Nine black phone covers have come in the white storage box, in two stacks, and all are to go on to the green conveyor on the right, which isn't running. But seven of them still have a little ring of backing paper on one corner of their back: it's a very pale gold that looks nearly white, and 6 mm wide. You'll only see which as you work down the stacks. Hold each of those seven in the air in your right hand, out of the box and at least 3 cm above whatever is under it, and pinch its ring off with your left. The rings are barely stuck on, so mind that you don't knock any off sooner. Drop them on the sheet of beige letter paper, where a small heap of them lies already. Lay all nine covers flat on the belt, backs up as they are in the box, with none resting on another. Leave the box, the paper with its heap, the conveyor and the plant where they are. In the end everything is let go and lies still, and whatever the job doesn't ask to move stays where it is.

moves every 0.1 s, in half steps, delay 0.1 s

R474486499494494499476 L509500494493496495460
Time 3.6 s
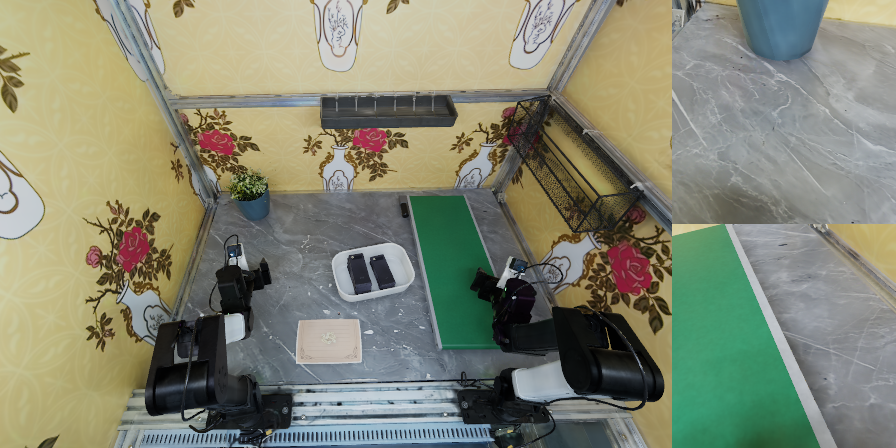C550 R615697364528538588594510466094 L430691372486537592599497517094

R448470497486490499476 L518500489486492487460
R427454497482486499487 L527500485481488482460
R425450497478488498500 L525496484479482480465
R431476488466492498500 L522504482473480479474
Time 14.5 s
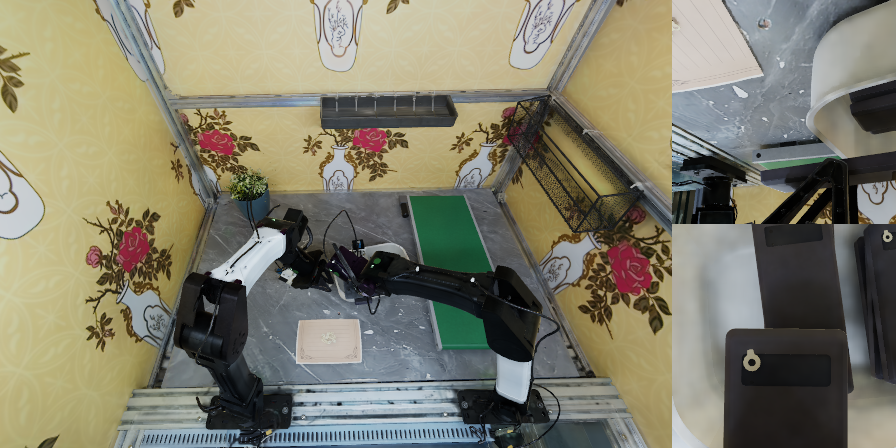C550 R514692349499589545599497510047 L494681347562577485526497596020

R525464415507530505490 L565482498483500471500
R524464423509528506490 L566486494485500473500
R525468441508524503490 L558488496488498477500
R524468470508520503490 L553492497491498484500
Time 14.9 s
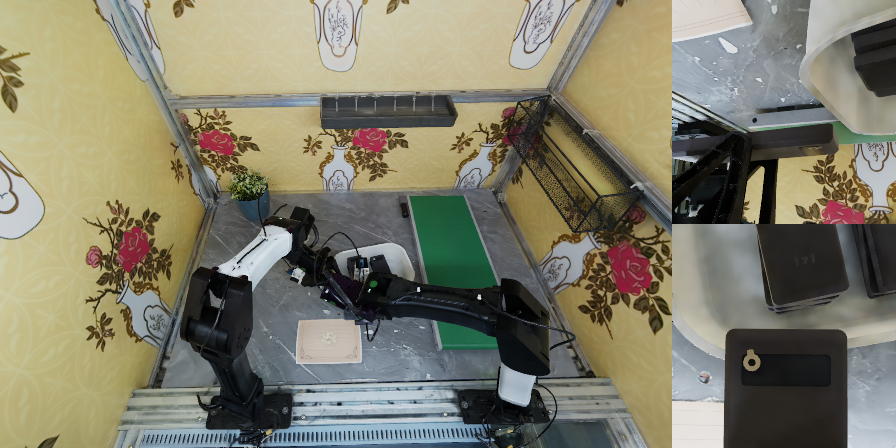C550 R515691336502589546600497501047 L502679347570569481527498596020

R522470492508516503490 L550498495490496488500
R520470502508512503490 L548502492491498492500
R518470503508508503490 L542506491491496494500
R516470503508506503490 L534508492491496494500
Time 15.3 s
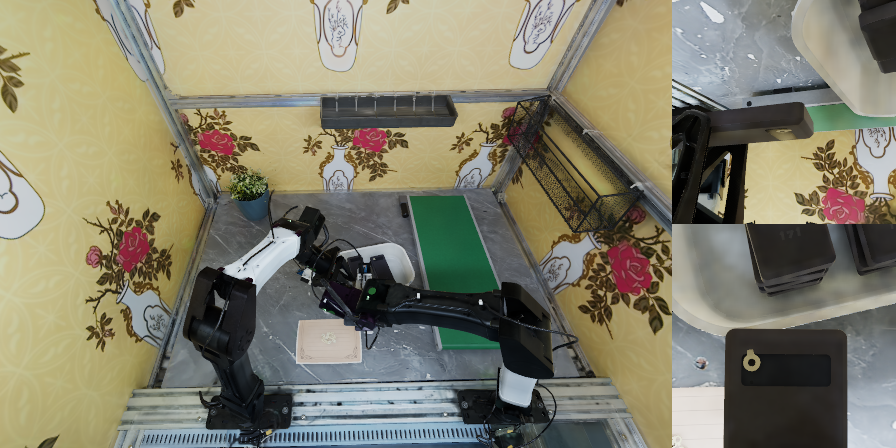C550 R515691334504589546600498497047 L509678346572567481527498596020

R516470503508506503490 L528510493491496496500
R514472502508506503490 L524510490491498496500
R508482501 L523510488491498496500
R504496499 L523512488491498496500
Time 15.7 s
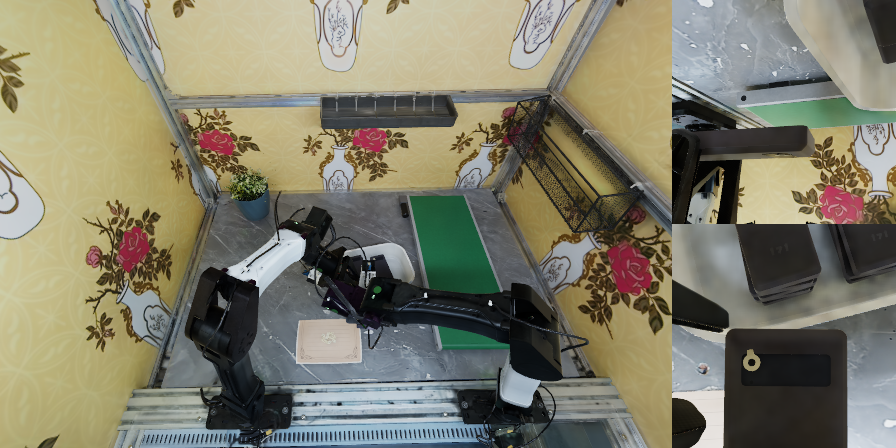C550 R517687335503587549600500494047 L512678346572567482527498596020

R502504498 L518514489491498496500
R500504498 L514512490490498498500
R498504498 L508512491492498499500
R496502497 L506510491492500499500
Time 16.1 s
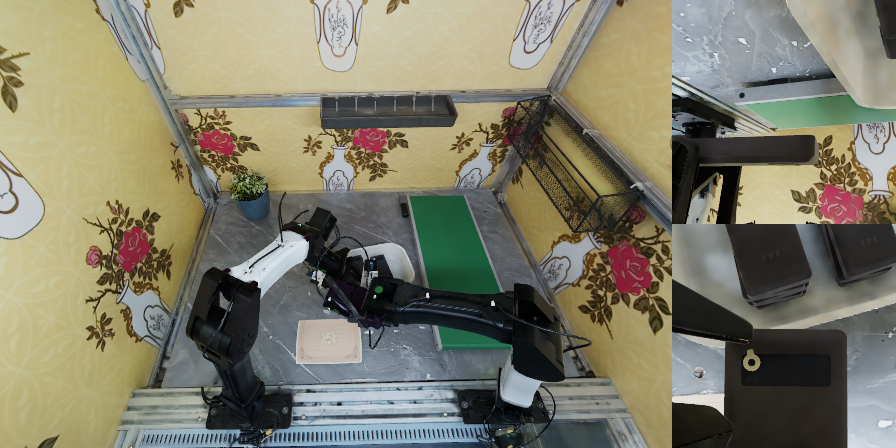C550 R517687335504587549600499493047 L514678345573566482526498597020

R496502499 L504512491492500499500
L504512491492500499500
L503510492492500499500
L503508494494500497500
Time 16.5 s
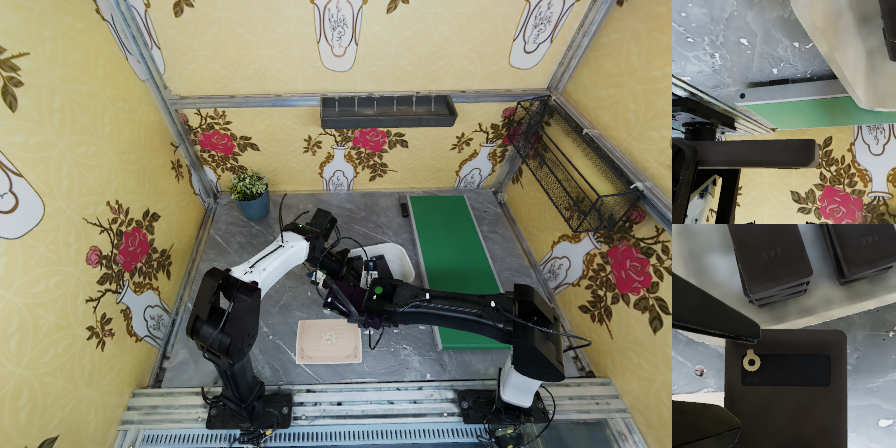C550 R517687335504587549600499494047 L514679345573566481526499597020

L503504496
L502504498
hold
hold
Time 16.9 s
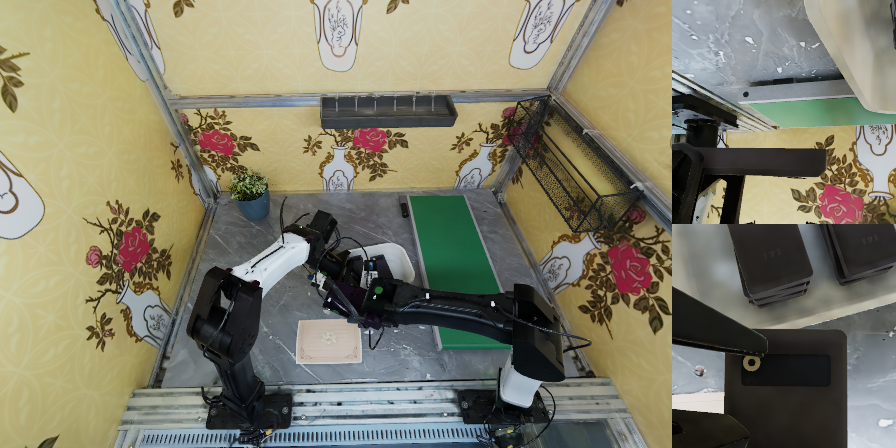C550 R517687335504587549600499494047 L515679344573565480526501597020

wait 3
L502506502
L503512505
L505518507
L505522505
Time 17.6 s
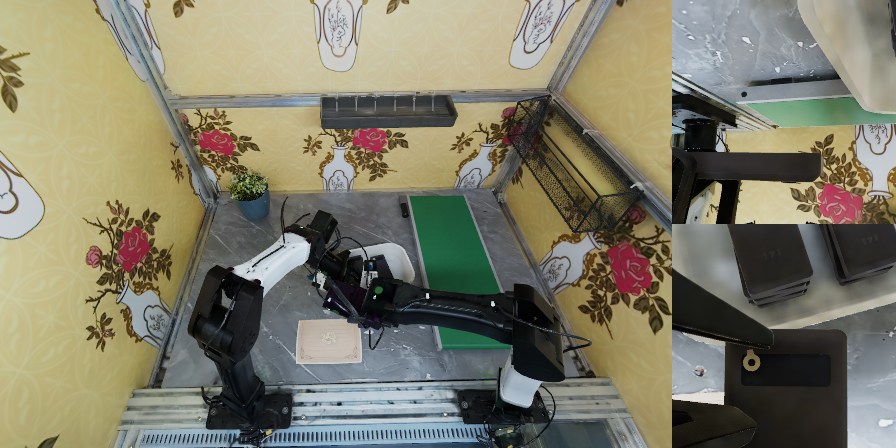C550 R517687335504587549600499494047 L515680345574565480526501597020

L504516503
L502516502
L502516502
L502516500
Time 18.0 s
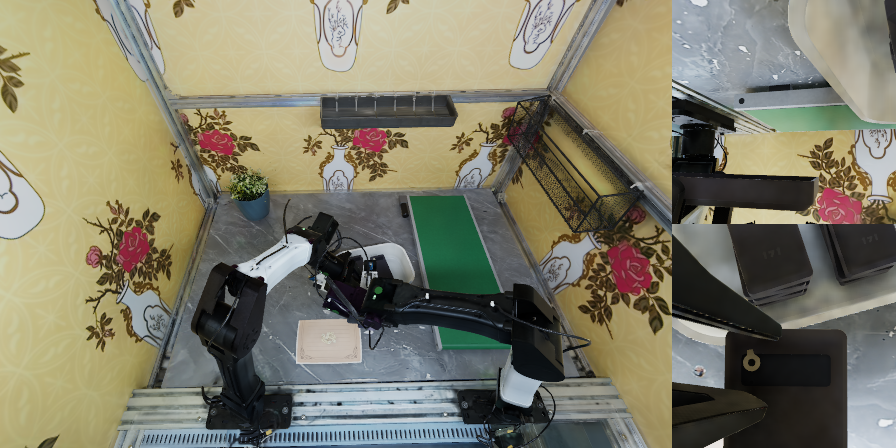C550 R517687335504587549600499494047 L516683346574565480526501597020

L500512500
L500506500
hold
hold
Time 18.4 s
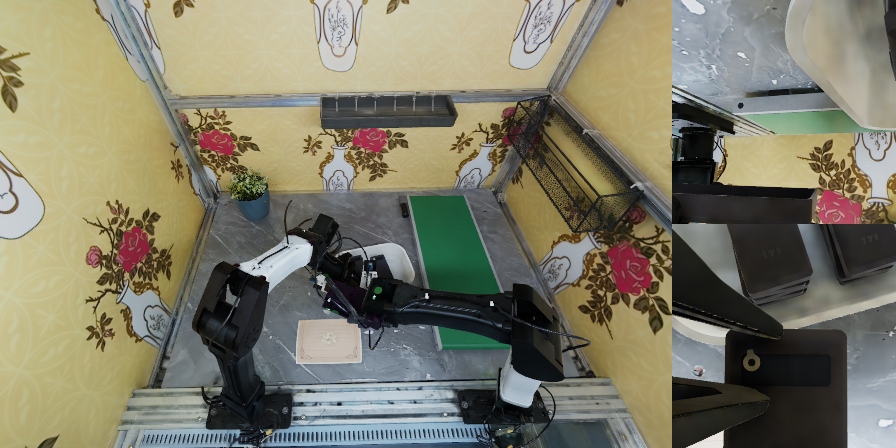C550 R517687335504587549600499494047 L516684346574565480526500597020

hold
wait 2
L500502498500500502480
L500502498500500502480
L498502498498500502493
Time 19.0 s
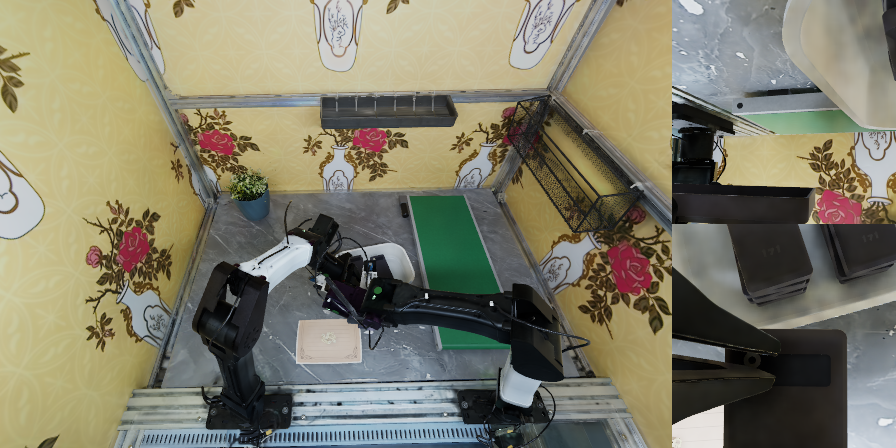C550 R517687335504587549600499494047 L516684346574564480526500597003

hold
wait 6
L494486501
L489470504
R523500518 L477472504502500502498
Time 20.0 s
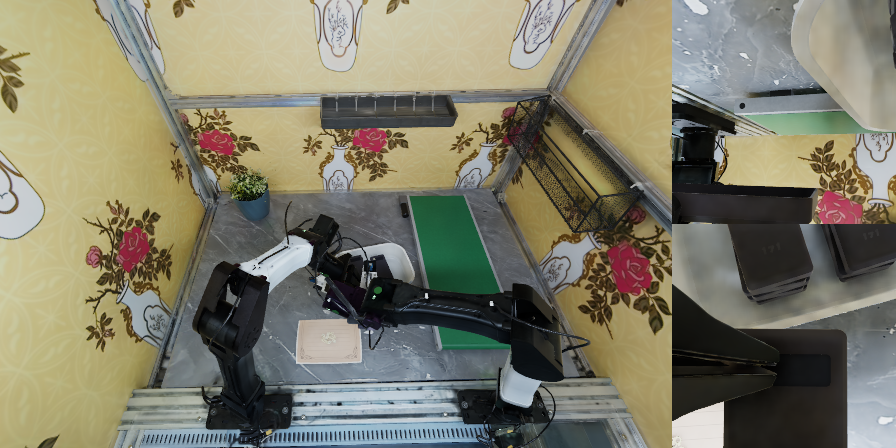C550 R517687334504588548600499494047 L516684345573565479526502597003

R550504537500498498490 L465476504503500505498
R575510546 L456482506506500503498
R563502534 L466482510510500502498
R552496530499494504490 L466482508512502502498
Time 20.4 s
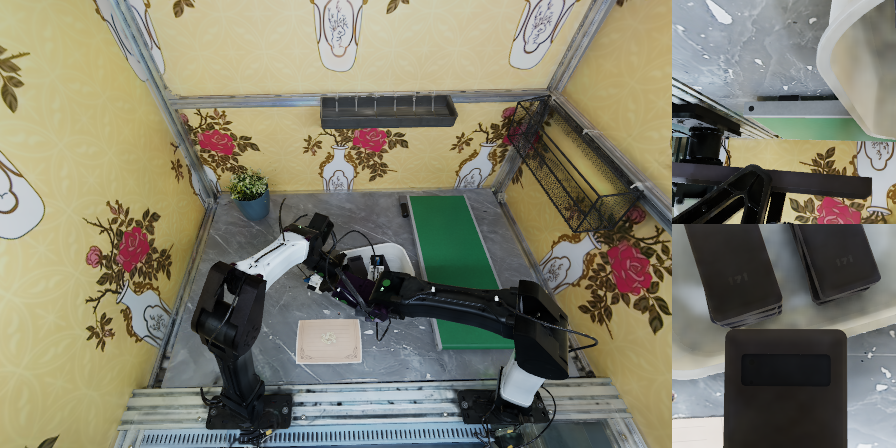C550 R526689342507587549600497491047 L510684345571566477525507597003

R549498531499492504490 L464480508513504504498
R567506536497492504490 L454480508513502504498
R554504530497494504490 L462478509514502502498
R550504529497492504490 L462482505515502505498
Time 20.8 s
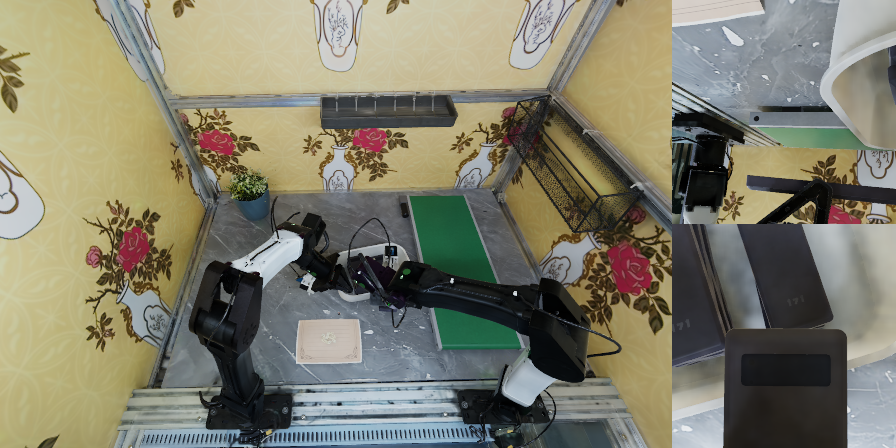C550 R536689349507587549600497491047 L505684345569568477525507597003

R549504531497490504490 L462486499515504507498
R560508537497492504490 L456488496515502507498
R550504529497494504490 L462488497513502506498
R546502529499492506490 L463498489513502508498
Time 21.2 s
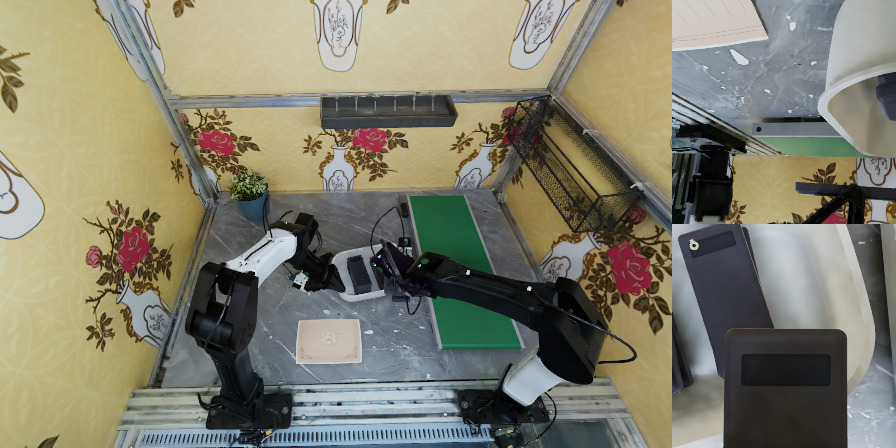C550 R545690356507587548600496491047 L500685345567571478525506597003

R547504531499490506490 L466506486512502510498
R558506539499490506490 L460510483514502513498
R545504531499492506490 L469504492514502511498
R539504529499488506490 L471506493517502509498
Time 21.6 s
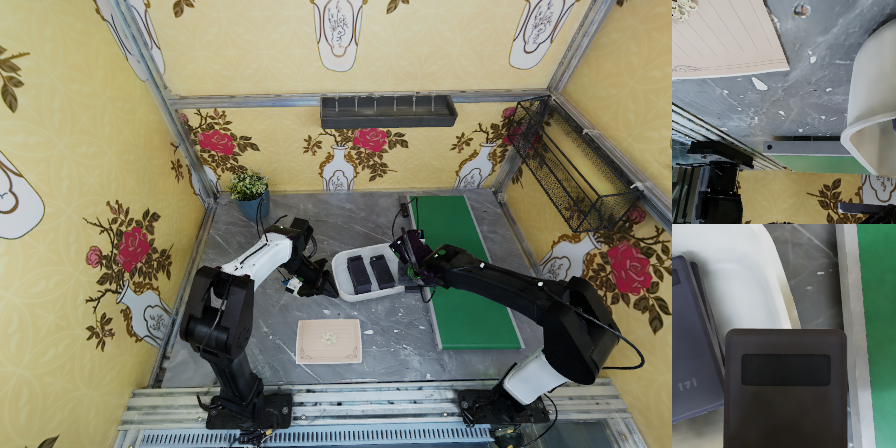C550 R555691363507588548600497491047 L496688342562575478526507596003

R543504530499488506490 L474510489517502509498
R554506538501488506490 L470516484514500511498
R544504528501492506490 L476508496515500509498
R539504529501490506490 L478510498517500509498
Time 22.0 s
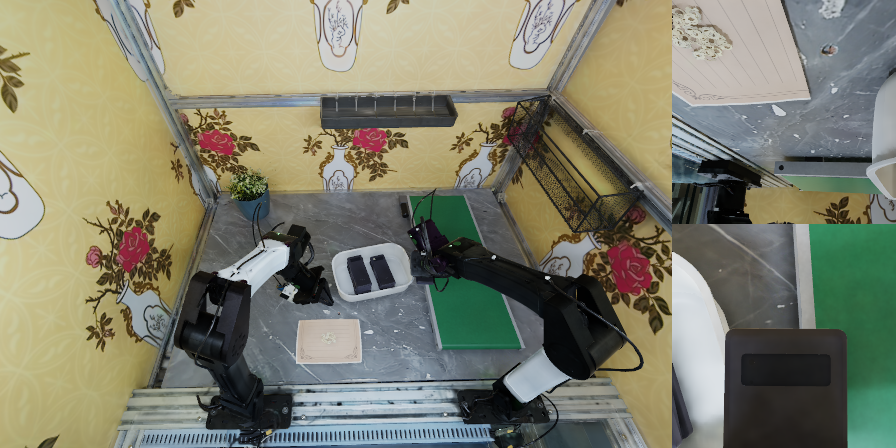C550 R564691369507588547600497492047 L493692338558578478526508596003

R541504534501488506490 L478514496519500509498
R551508544501488506490 L475520489519500509498
R539508533499490506490 L482510497517500507498
R532512536499488506490 L484512501517500507498
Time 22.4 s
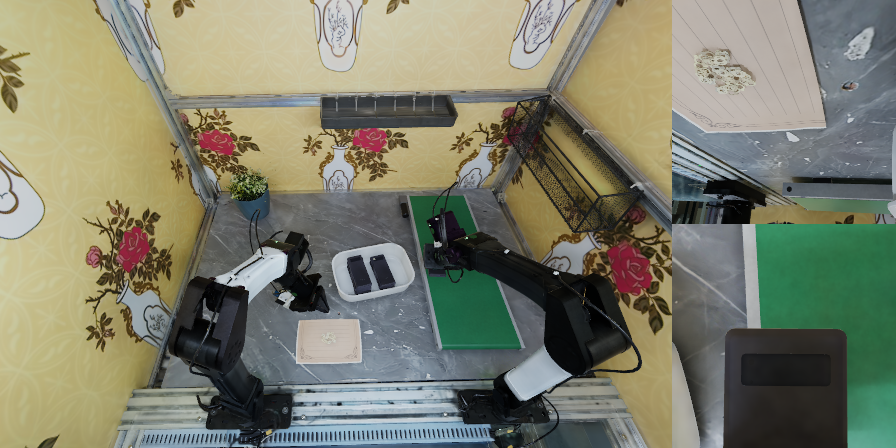C550 R575692375506588547600497492047 L490696334554581479526507596003

R535508543501488506490 L484514499517500509498
R545506557503490507490 L481520491516500511498
R537502545503492507490 L487512496517500509498
R532502546503490507490 L486512498517500509498
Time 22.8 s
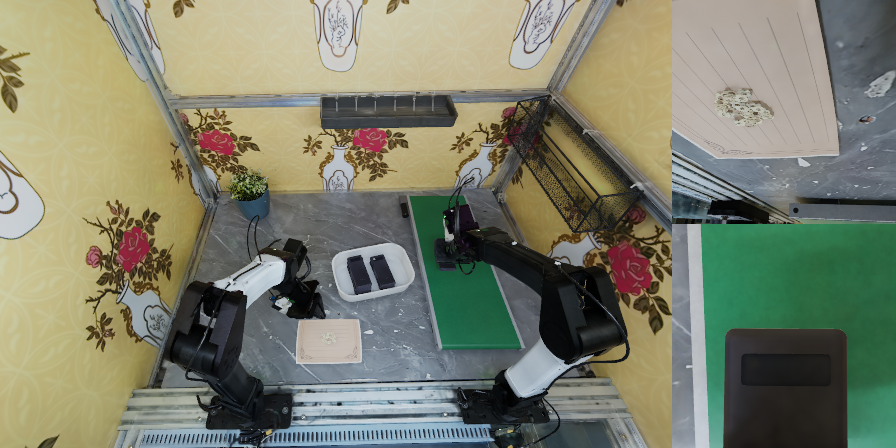C550 R584693382506588547600497493047 L487700332550584481526507596003

R534504547503488507490 L486516498517500509498
R545506557503488507490 L483522491516500511498
R537506543503492507490 L487514496514500511498
R537504543503490507490 L488514498514500511498
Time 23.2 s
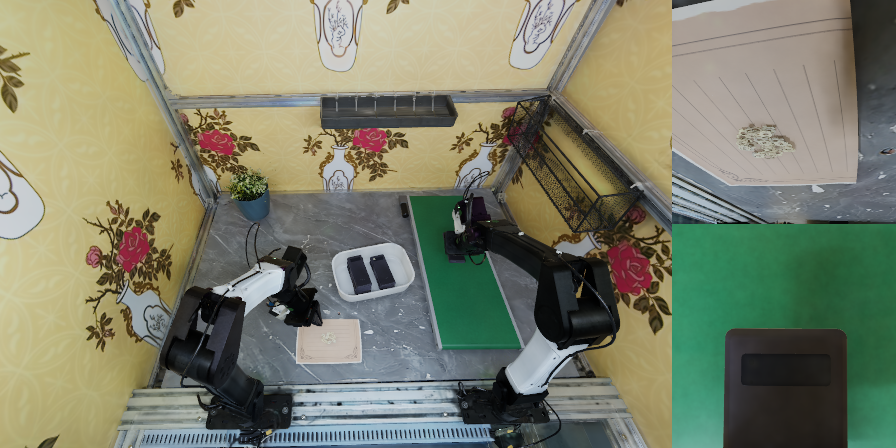C550 R593694389506588546600497494047 L485704328546587482526507596003

R536504547503490507490 L486516499516500511498
R545506557503488507490 L481524491516500511498
R535508541501490506490 L487516496515500509498
R536512537501490506490 L492504509515498505498
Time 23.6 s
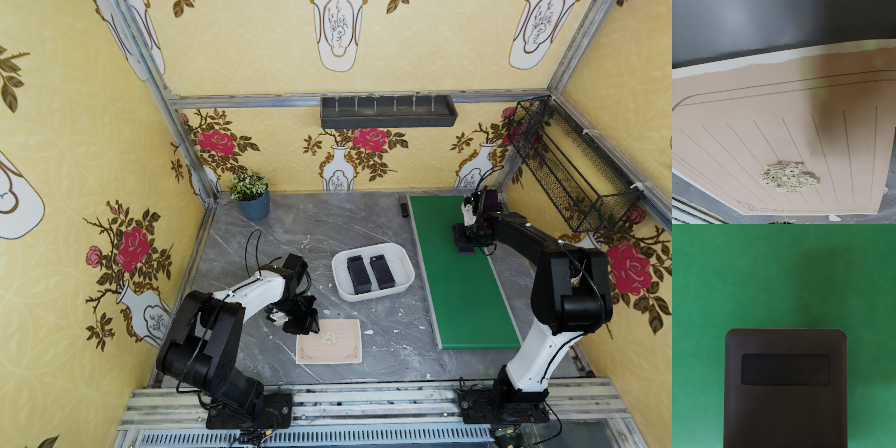C550 R601695396505588547600497495047 L482708324541590483526507596003

R537514541501490506490 L499494518514498502498
R540518548501490508490 L499492516512498500498
R532518536499492508490 L500492512512500500498
R519530520499492508490 L500492512510500500498
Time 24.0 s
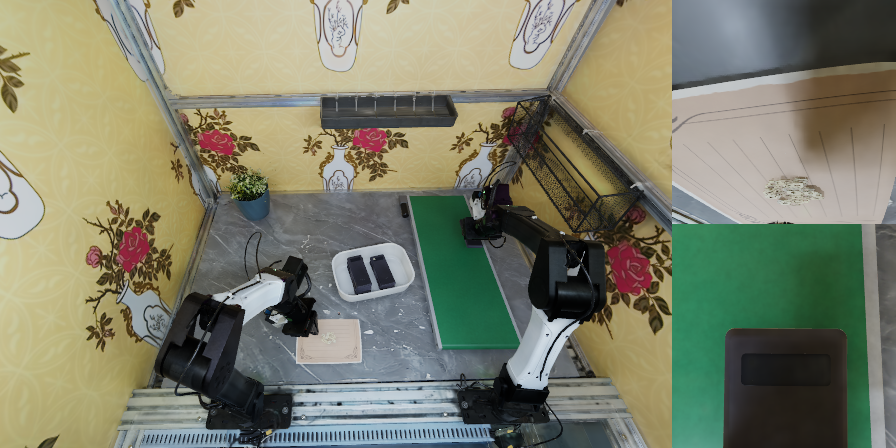C550 R610696403505587548600497496047 L482709325540590485526505597003

R501538508499492508490 L500492510508500499498
R493544507499492508490 L499496506
R490542508501492508490
R491540506501494508490
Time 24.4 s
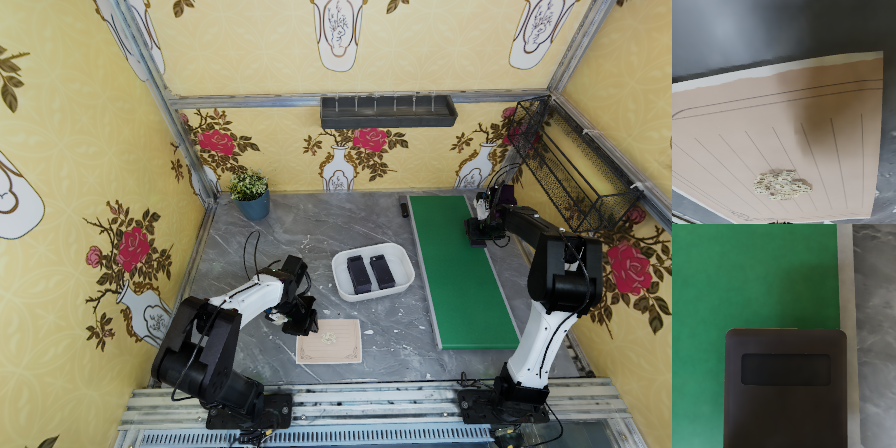C550 R612701405504588547600497497047 L482708327540591488526501597003

R491536504503494509490
R491534503501494508490
R492536501501494508490
R494536499501496508490
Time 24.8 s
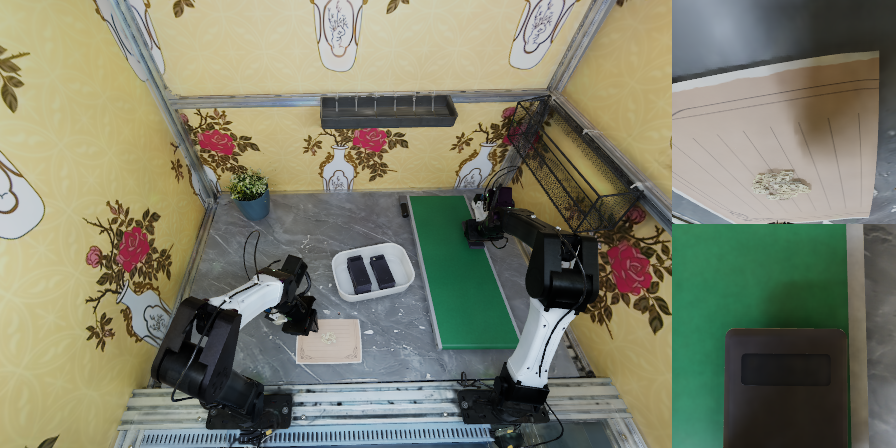C550 R612703406504588548600497498047 L482708327540591488526501597003

R492536499501496508490
R491530496499496508490
R489526496499496508490
R489522494499496508490
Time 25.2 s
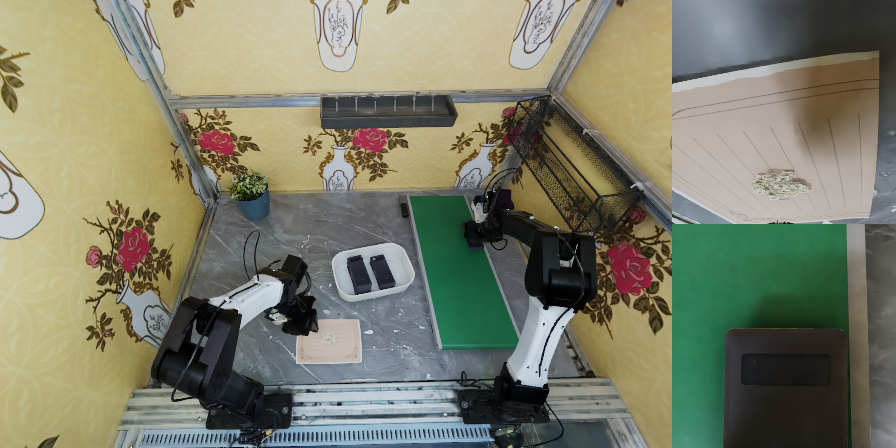C550 R613705406504588548600497498047 L482708327540591488526501597003

R489518496499496508490
R489518496499496508490
R489518494499496508490
R491518494499496506490
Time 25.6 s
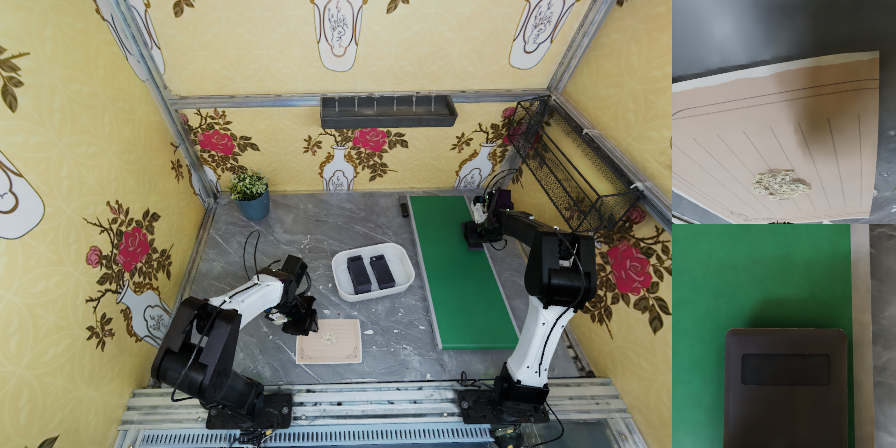C550 R613706406503588548600498499047 L482708327540591488526501597003

R493512495
R496506499
hold
hold
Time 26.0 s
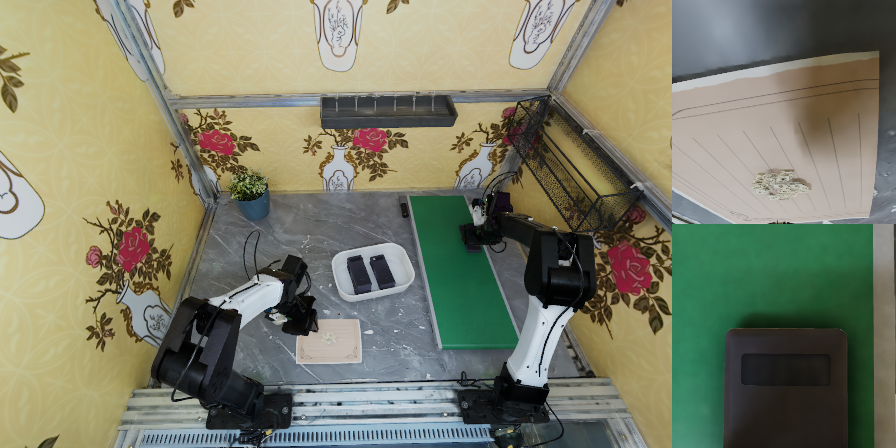C550 R611708406500588547600500500047 L482708327540591488526501597002

hold
hold
hold
R500500498500502500515 L500500500500500500518
R500500498500502500515 L500500500500500500518
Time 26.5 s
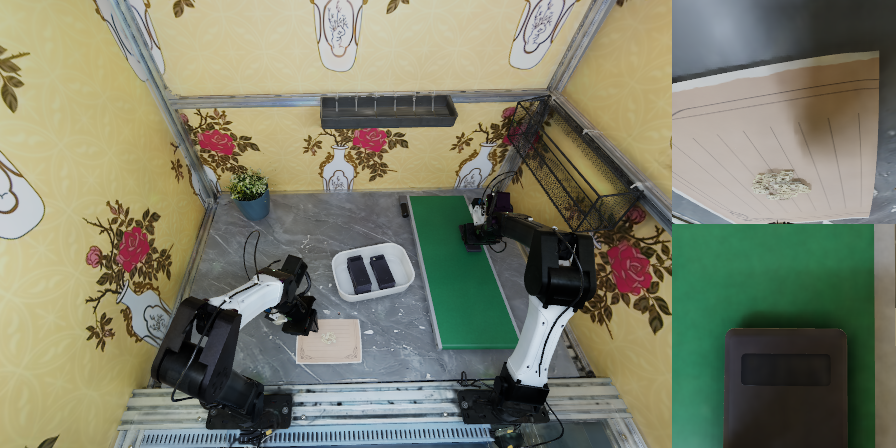C550 R611708406500588548600500500047 L482708327540591488526501597006

R500500498500502500514 L500500500500500500513
hold
hold
hold
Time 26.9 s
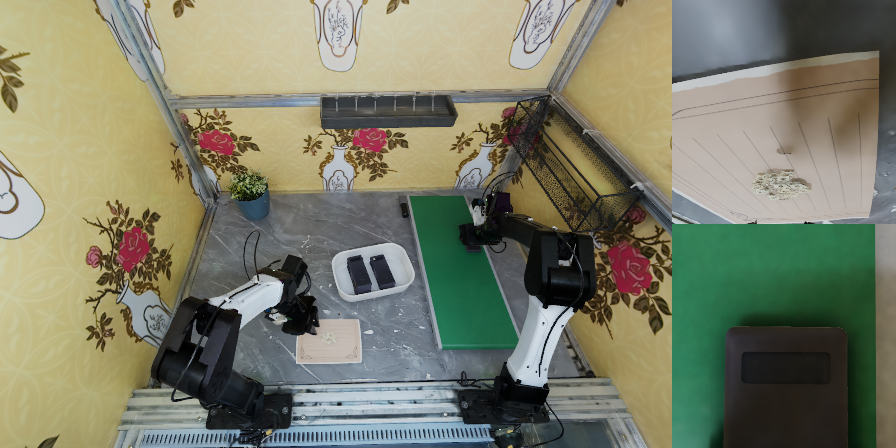C550 R611708406500588548600500500061 L482708327540591488526501597019

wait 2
R500478500
R500458500
R491430494
R481404493500498500500
R479388494
R456396486506498499500
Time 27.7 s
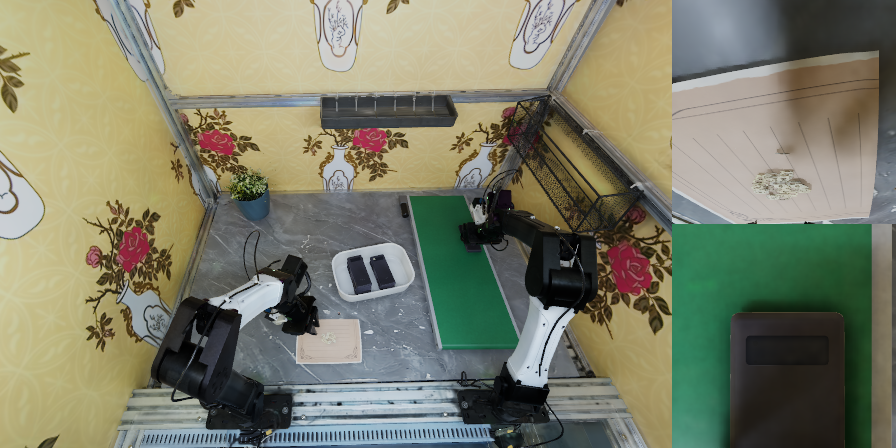C550 R611702404499589545600501500061 L482708327540591488526501597019

R432422473506496499500
R414446460502494498500
R437468464
R443474465
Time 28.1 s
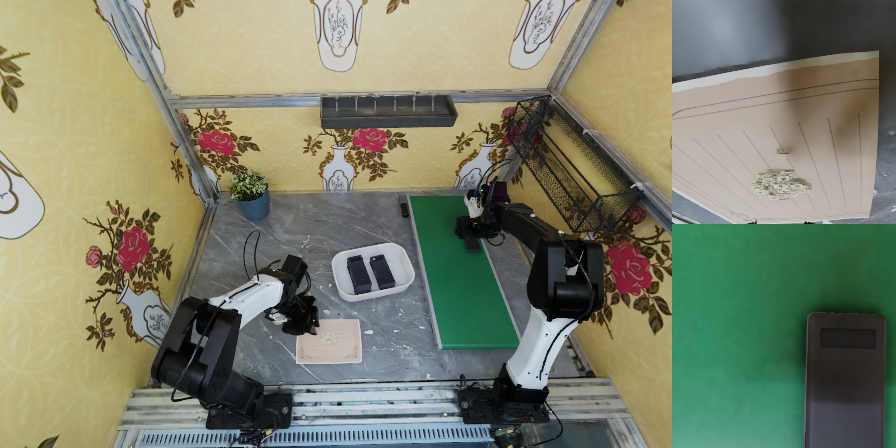C550 R599694400497588547600501505061 L482708327540591488526501597019

R443472465502500498500
R430470459
R442464473506498499500
R441462475508498501500
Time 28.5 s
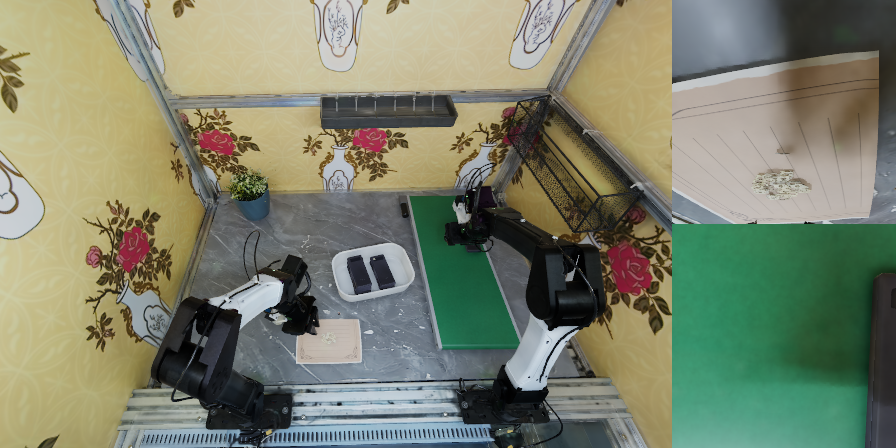C550 R589694395496589545600500507061 L482708327540591488526501597019

R444466474506500501500
R431468463506500499500
R444468474506500499500
R442468473506500499500
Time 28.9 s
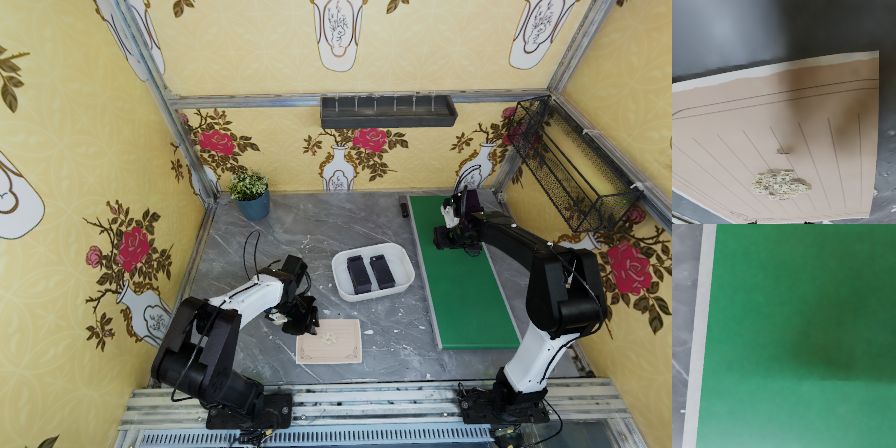C550 R578693390495589545599500510061 L482708327540591488526501597019

R444468472506500499500
R434470462
R446470470
R444468470504500501500
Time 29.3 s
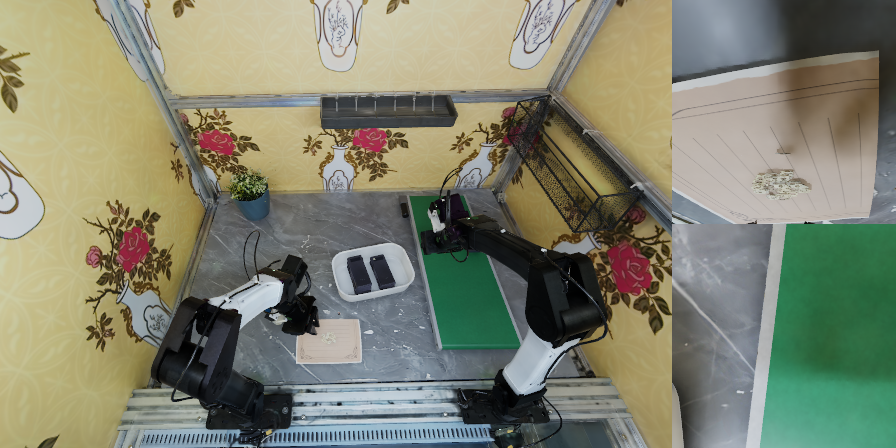C550 R568691385494589546599500513061 L482708327540591488526501597019

R447470468
R436470460504500499500
R447470468
R449470468
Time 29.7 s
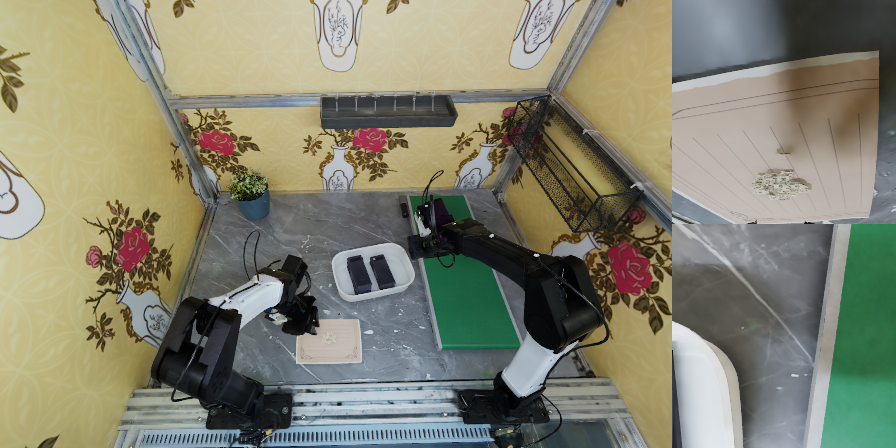C550 R557690381493589546599500516061 L482708327540591488526501597019

R449472466504502499500
R438470462
R448468470
R448464474506502501500
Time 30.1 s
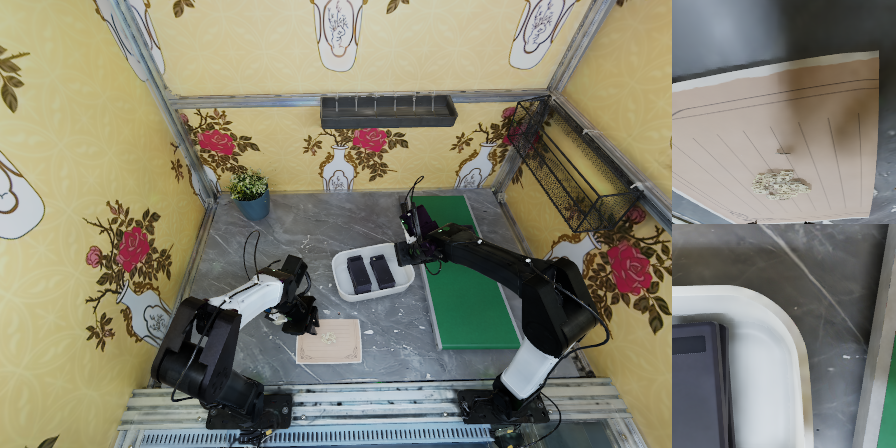C550 R549691375493589545599499517061 L482708327540591488526501597019

R445460478506502501500
R432460473506502501500
R443466480
R445476476504502501500
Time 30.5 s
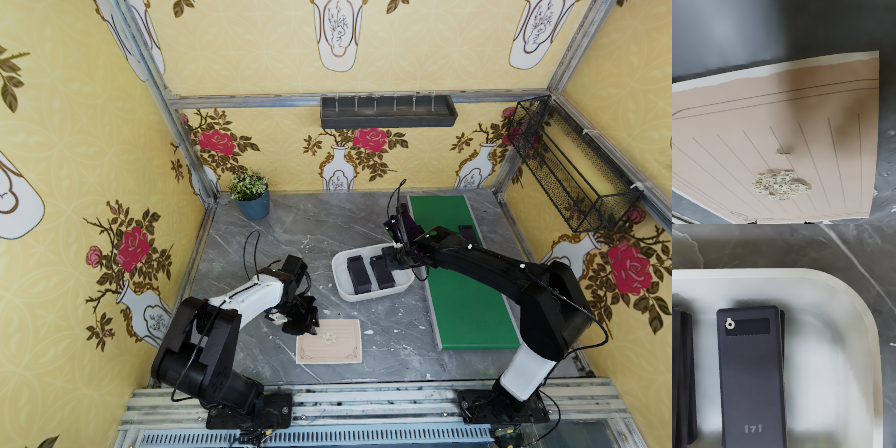C550 R537686370490588546598501520061 L482708327540591488526501597019

R446486474503502496500
R438486473
R445484478503500496500
R456484482
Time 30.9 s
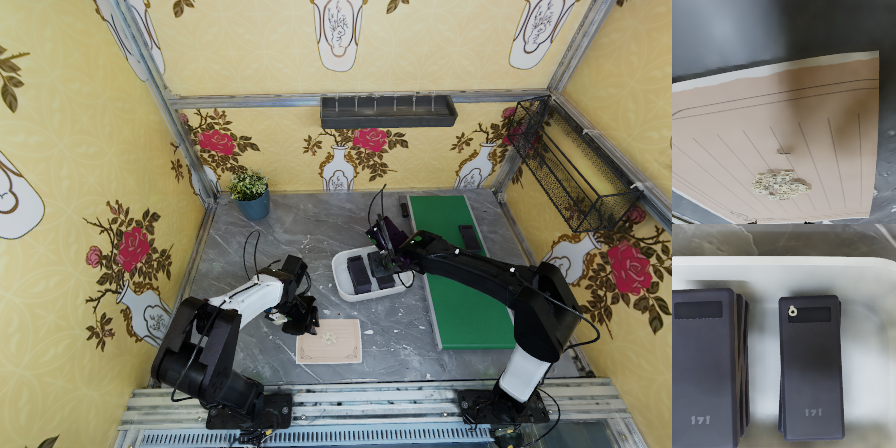C550 R527686365489588546597501522061 L482708327540591488526501597019

R468484486502504498500
R470486488
R470486488503502496500
R474488489
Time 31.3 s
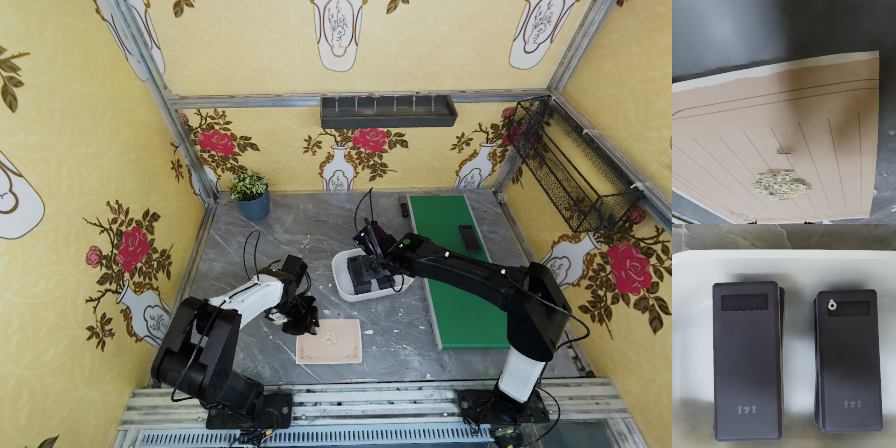C550 R523685363489588546598501522061 L482708327540591488526501597019

R479488492
R483488495503502496500
R485488495
R485486495
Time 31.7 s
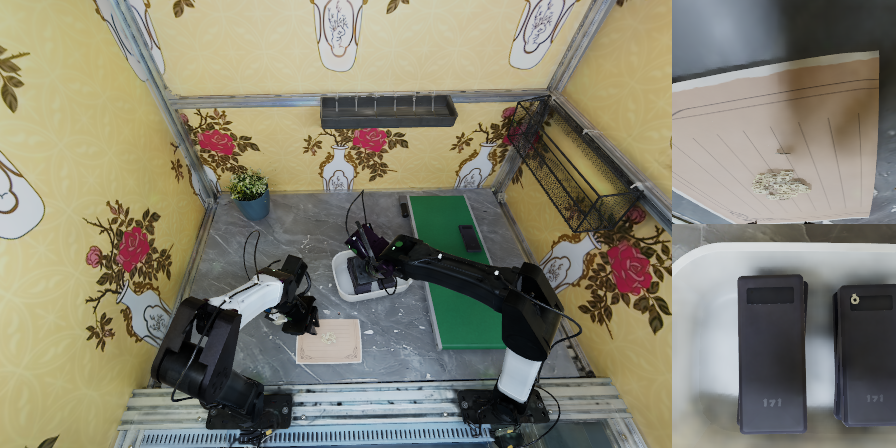C550 R519685361489588546597501522061 L482708327540591488526501597019

R485486495
R488488498
R494488501
R498490502
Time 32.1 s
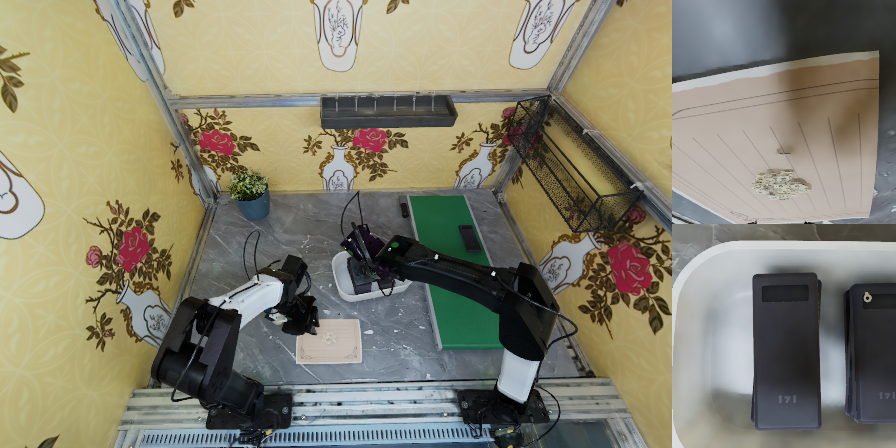C550 R517685360489588546597501522061 L482708327540591488526501597019

R500490502
R497490504
R497488504
R498490502
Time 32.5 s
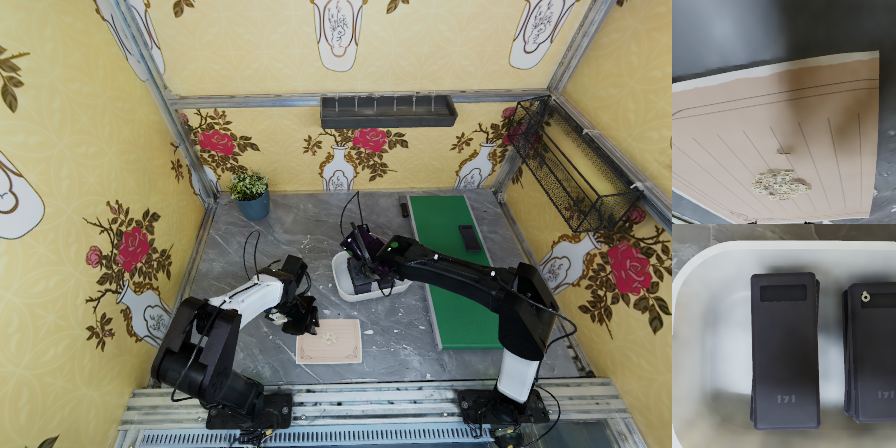C550 R517684361490588546598500522061 L482708327540591488526501597019

R500494500
hold
hold
hold
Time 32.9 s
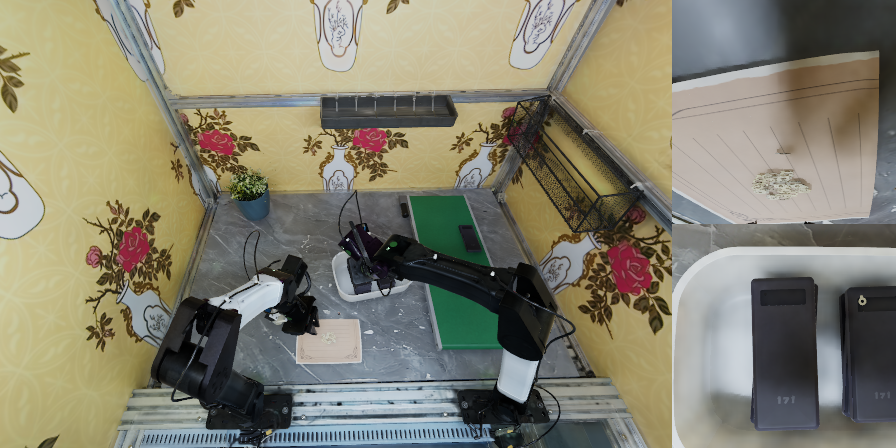C550 R517683360491588547598499521061 L482708327540591488526501597019

hold
hold
R495524517500496502509
R492548535500494500509
R489568549500494500505
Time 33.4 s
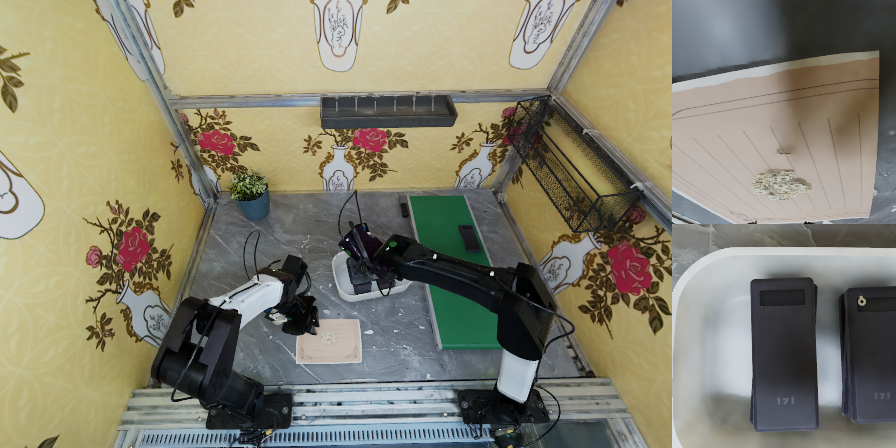C550 R516685362491587548598499522069 L482708327540591488526501597019

R492564543498492502500
R494558533499492504500
R492546523499492504500
R491546519499492504500
